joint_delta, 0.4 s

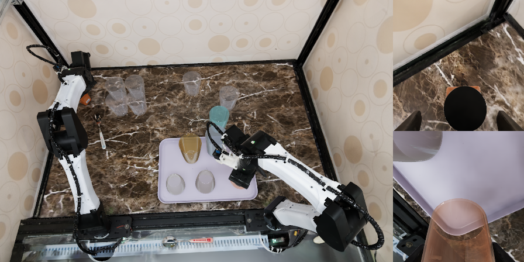R joints 38 70 51 -72 0 -20, 141 -196 116, -2 0 -100, 84 -54 -2, 65. L joints 8 136 119 -45 -30 -42, 551 455 103, 34 55 -77, 84 -54 -2, 76. Camera -101 -38 942, 46 -1 -89, -4 -100 -1

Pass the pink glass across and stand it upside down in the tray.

R503541397645514508459 L511549494563515509499
